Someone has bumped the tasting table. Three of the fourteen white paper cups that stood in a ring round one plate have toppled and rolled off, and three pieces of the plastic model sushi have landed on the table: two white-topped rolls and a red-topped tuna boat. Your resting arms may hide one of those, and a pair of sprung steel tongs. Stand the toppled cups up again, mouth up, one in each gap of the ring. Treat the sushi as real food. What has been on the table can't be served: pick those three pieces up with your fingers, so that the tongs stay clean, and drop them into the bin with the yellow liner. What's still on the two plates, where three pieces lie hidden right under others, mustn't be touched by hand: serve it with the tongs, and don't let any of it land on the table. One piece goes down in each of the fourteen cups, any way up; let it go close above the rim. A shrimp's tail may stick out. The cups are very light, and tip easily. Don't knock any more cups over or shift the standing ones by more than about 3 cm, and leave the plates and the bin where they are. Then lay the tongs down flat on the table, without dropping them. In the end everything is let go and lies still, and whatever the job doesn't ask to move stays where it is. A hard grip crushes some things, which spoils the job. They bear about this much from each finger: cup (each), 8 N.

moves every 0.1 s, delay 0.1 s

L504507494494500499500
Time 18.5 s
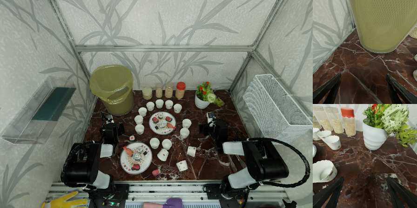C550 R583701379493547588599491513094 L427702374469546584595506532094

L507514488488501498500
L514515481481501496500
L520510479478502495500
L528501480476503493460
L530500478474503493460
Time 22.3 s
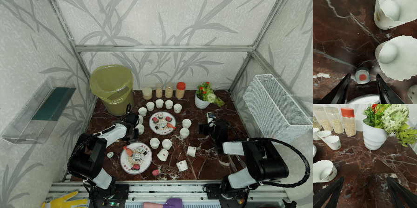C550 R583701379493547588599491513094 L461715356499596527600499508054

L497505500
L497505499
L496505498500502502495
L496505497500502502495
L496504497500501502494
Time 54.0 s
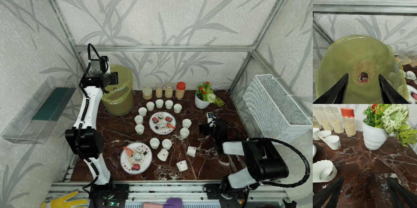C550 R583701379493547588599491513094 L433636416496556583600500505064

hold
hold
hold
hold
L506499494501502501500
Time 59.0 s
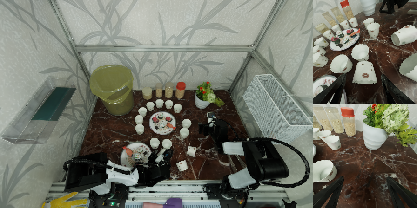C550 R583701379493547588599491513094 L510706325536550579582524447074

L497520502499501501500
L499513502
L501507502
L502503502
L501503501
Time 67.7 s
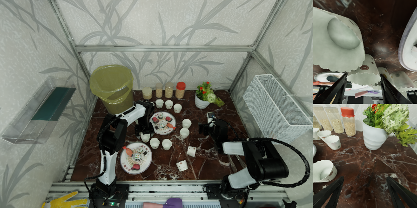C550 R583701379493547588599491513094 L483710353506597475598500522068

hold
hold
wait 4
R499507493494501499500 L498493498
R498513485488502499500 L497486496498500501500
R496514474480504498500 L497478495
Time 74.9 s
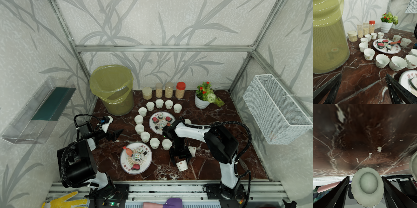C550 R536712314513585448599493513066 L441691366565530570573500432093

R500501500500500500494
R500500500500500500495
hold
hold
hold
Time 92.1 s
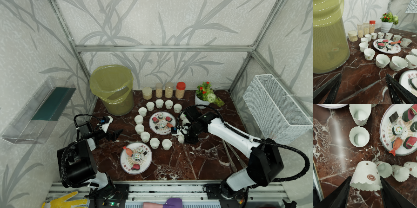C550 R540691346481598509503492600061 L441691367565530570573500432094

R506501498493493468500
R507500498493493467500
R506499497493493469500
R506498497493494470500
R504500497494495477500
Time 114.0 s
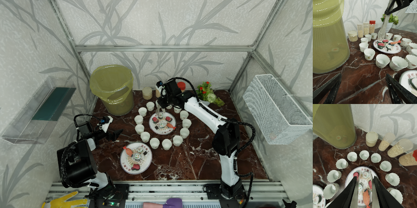C550 R507668398460573556581500558037 L441691367565530570573500432094

R498512502
R499515502
R499517502
R500516501
R500514501
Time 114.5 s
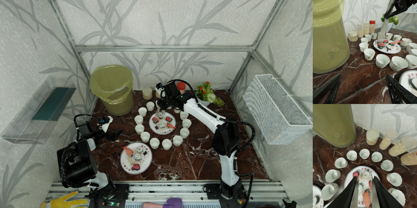C550 R507672398460573555581500558037 L441691367565530570573500432094

R500510501
R499501502
R498494503503500502500
R499494503503500502500
R499495502502500501495
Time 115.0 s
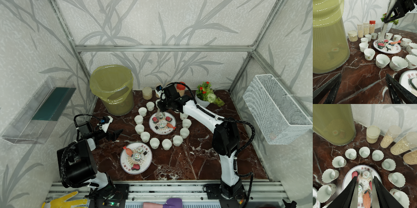C550 R507676397460574554581500558037 L441691367565530570573500432094

R499495502502500501495
R500496501502500501494
R500496501502500501494
R500497500502500501495
R501498499
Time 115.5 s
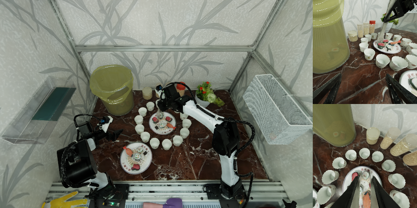C550 R506676398459572556581500558031 L441691367565530570573500432094

R502498499
R502498498
R502498498500500499507
R502498498
R503493496499500498500
R505488494498500498500
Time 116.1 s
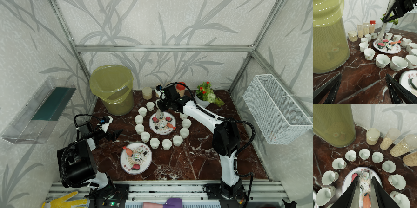C550 R506676398459572556581500558031 L441691367565530570573500432094

R506479494497500497500
R505471495497500497500
R506464502499501499500
R509468506500502500500
R521483513499504500500
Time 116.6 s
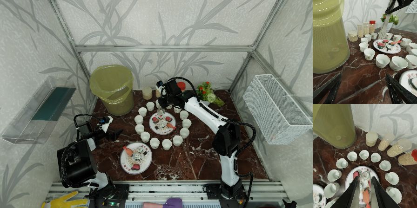C550 R507663398460572557582500558031 L441691367565530570573500432094

R529494518499506499500
R545501527499510499500
R555500533499511500500
R557499533499512500500
R557499532499511500500
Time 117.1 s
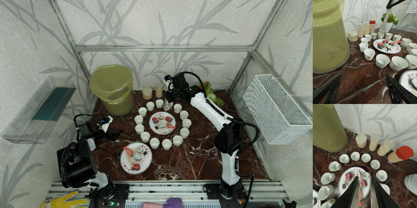C550 R523662407468572561588500547031 L441691367565530570573500432094

R545500526500509500500
R535500523501507501500
R521503518502504501500
R512507516503502501500
R507515511502500501500
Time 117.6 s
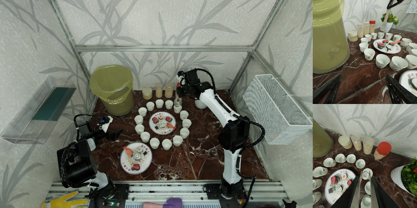C550 R538662414475572564593500537031 L441691367565530570573500432094

R505521507500500500500
R504513506
R502500507
R502493509504499502500
R502494508503499501500
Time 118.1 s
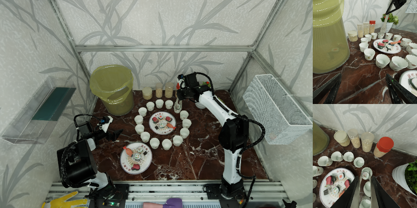C550 R538669414476574563593500536031 L441691367565530570573500432094

R502495507
R502496506
R502496506
R501496505
R499497503
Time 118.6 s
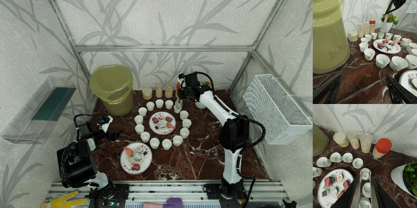C550 R540668415476573564593499536031 L441691367565530570573500432094

R497498502
R497499501
R498500501
R498502500
R499504500
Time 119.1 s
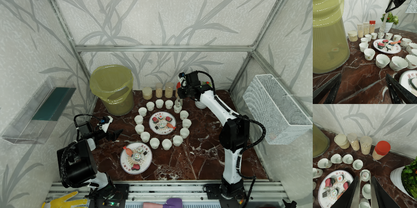C550 R540666416475572565593499537031 L441691367565530570573500432094

R499505500
R499505500
R499505500
R499505500
R500508500
R500510500
R500508500
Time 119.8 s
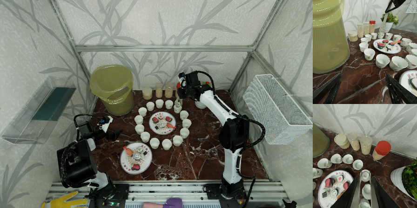C550 R539667416475572565593499537031 L441691367565530570573500432094

R500508499
R501509498
R501509498
R501510498498500500514
R501509498498500500505
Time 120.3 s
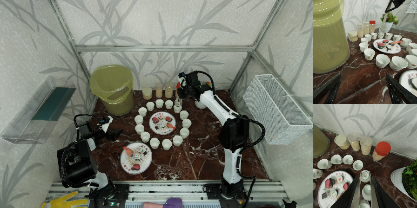C550 R539667416475571565593499537035 L441691367565530570573500432094

R501508498
R501504499499501500495
hold
hold
hold
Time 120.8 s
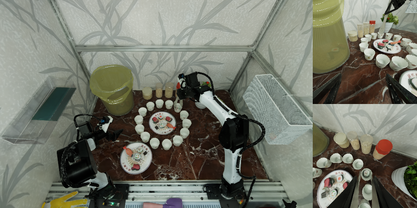C550 R539669416475572564593500537037 L441691367565530570573500432094

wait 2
R501495497498500499500
R501490495497500499500
R497484493497500499500
R492479492498499499500
R480482486499497500500
R471487481500496500500
R456495470499493500500
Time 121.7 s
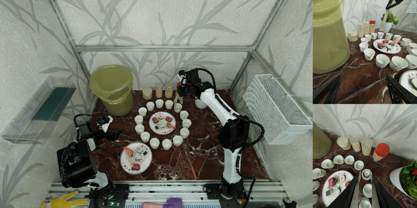C550 R536663414473572564592500538037 L441691367565530570573500432094

R449495463499492499500
R448495459499492499500
R449488458501493500500
R453485459502493500500
R456482460502494500500
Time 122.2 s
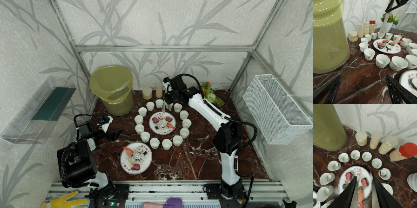C550 R512667400465574557586500551037 L441691367565530570573500432094

R462480466503495501500
R467480471503496501500
R478482481504497502500
R485485489504499503500
R493493494503500502500
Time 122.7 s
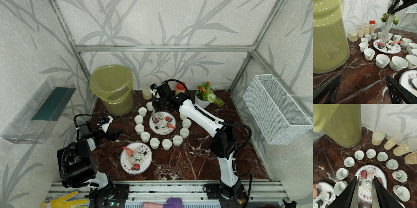C550 R498666389460574554581501559037 L441691367565530570573500432094

R498500495
R501498495
R500490496
R498478498504500502500
R498475498505500503500
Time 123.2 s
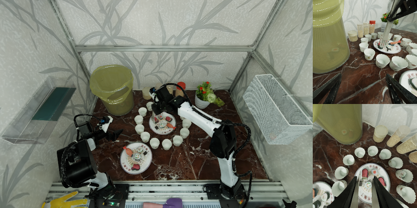C550 R498673389461576553581501559037 L441691367565530570573500432094

R498476497505500503500
R499476497505500502500
R499477498504500502500
R500481499503500502500
R500488500
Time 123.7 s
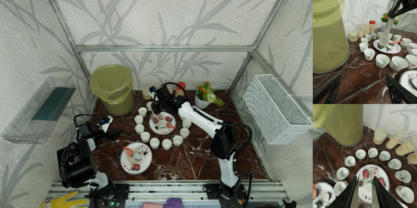C550 R497667389459573555581500559037 L441691367565530570573500432094

R502497499
R501503500
R501504499
R501504499
R501504499
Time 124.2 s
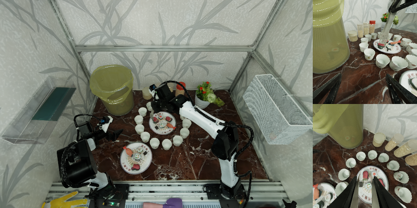C550 R497666388459572556581500559037 L441691367565530570573500432094

R500503500
R500503500
R500502501
R500503501
R500503500
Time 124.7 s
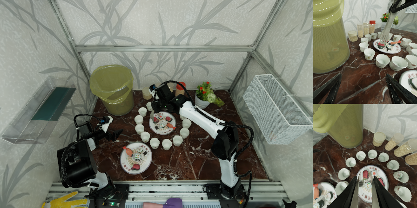C550 R498666388459572556581500559037 L441691367565530570573500432094

R499505502
R498508503501500500500
R497511503
R497514503
R498518502
R498519502
R498518502
R498515502
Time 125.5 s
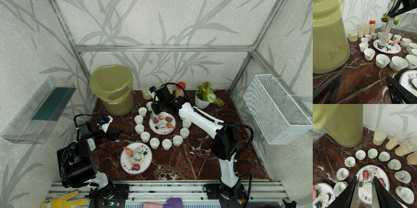C550 R498670388460573555581500559037 L441691367565530570573500432094

R498515502
R499515501500500500500
R499511501
R499506501
R499506501
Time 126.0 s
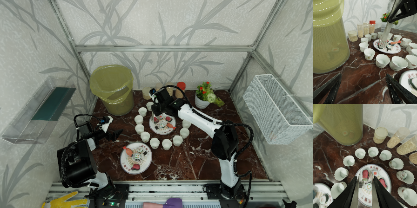C550 R497673388460573555581500559037 L441691367565530570573500432094

R499507501
R500507501501500500495
R500507501500500500495
R500505500500500500494
R499501501501500501494
